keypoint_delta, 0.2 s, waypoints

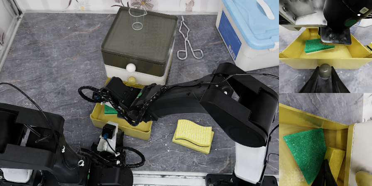R -50 725 417, -16 77 61, 22 -58 79, 0. L -80 742 297, 26 32 91, 96 1 -28, 29. Camera 773, -1 85 52, 100 1 0

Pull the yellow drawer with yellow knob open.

R514485489512518471512522473 L501502499496496503504496501
